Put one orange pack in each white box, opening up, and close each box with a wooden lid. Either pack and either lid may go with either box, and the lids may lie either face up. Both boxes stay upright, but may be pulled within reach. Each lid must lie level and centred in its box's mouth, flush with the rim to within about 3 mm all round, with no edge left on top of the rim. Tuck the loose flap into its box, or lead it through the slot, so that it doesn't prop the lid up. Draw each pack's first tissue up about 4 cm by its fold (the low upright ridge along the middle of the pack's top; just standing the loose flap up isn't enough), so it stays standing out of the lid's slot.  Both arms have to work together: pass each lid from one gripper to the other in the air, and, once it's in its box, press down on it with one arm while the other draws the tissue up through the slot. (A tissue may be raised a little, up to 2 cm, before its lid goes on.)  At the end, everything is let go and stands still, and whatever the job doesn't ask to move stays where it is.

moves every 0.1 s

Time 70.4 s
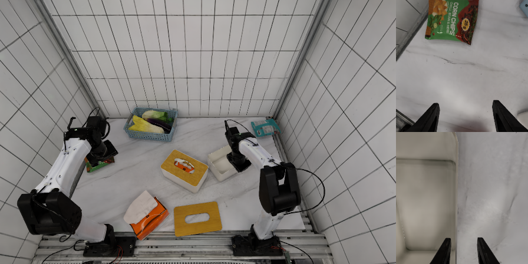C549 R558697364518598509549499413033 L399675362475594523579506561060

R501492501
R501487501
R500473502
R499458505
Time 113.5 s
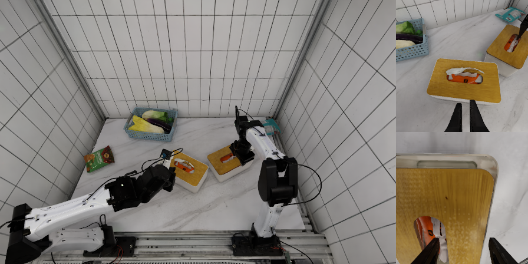C549 R558692372500600504544504410062 L477664344530555578591508459005

R506511496499501500507
R506514496499500499505
R505515496
R504513497
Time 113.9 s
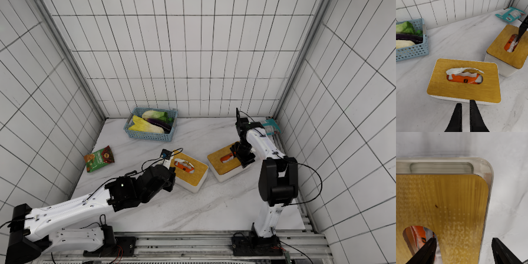C549 R559695371500600503543502410068 L477664344530555578591508459005

R504513497
R504509498
R503507499
R503505500
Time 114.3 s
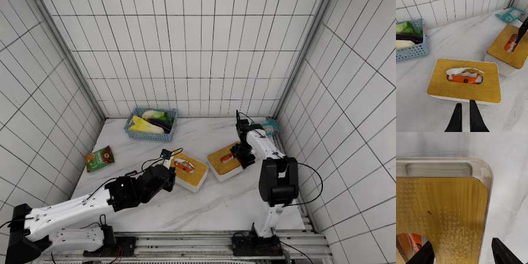C549 R560696370500600503543503410068 L477664344530555578591508459005

R503505499
R503505499
R503505499
R502504499
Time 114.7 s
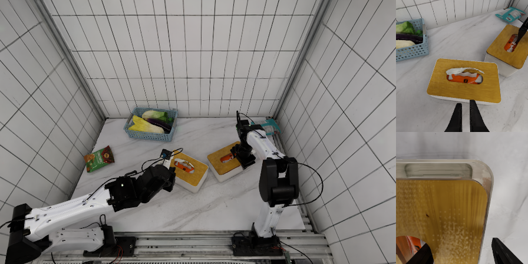C549 R560697370500600503544503410068 L477664344530555578591508459005

R501502500
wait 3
R502500500
R504500501
R506500502
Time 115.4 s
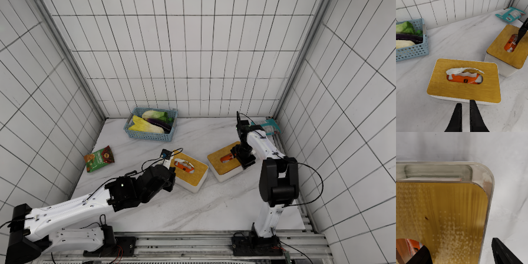C549 R561697370500600503544503410068 L477664344530555578591508459005

R507501503
R507501504
R507501505
R507501506
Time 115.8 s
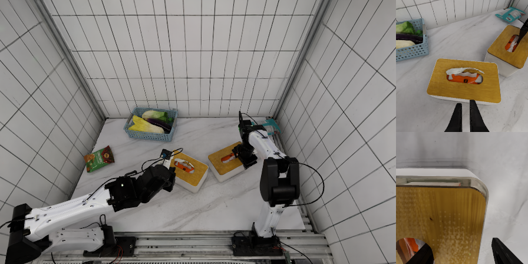C549 R563697371500600504544503410068 L477664344530555578591508459005

R507501506
R508501507
R508502507
R507503507
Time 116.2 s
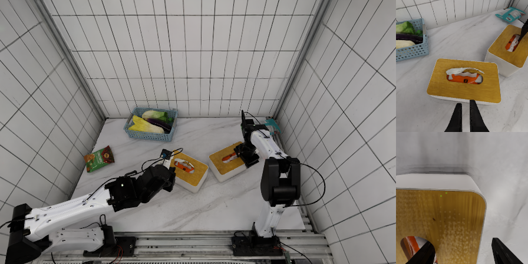C549 R565697372500600505544505411068 L477664344530555578591508459005

R506504506
R504505505
R503505504
R502505503497501500500
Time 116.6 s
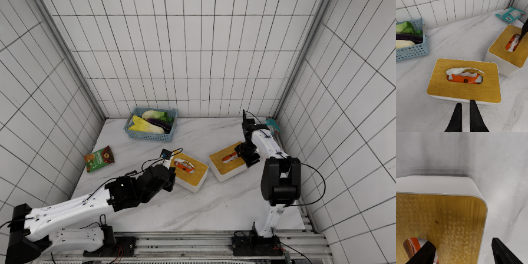C549 R565696373500600506545505411068 L477664344530555578591508459005

R502505503497501500500
R501505502
R501503500
R502502499
